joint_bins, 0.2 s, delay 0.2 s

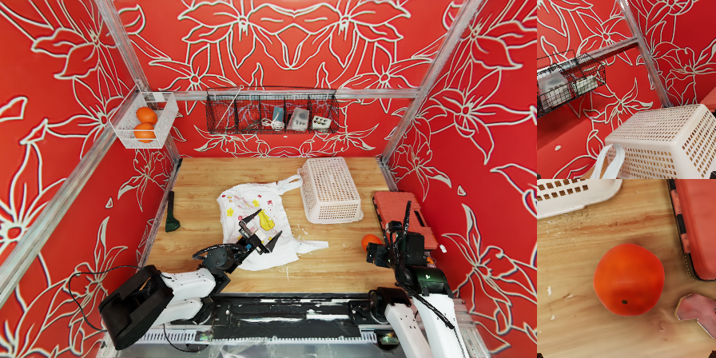R joints -4 27 30 -57 5 4, 170 -327 126, 60 -11 -79, -18 -98 0, 90. L joints -45 67 5 76 3 25, 219 71 239, 65 -72 25, -60 -68 -41, 90. Camera -126 68 875, 64 1 -77, 0 -100 -1

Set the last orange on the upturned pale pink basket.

125 144 112 159 127 126 251 128 128 128 128 128 128 250
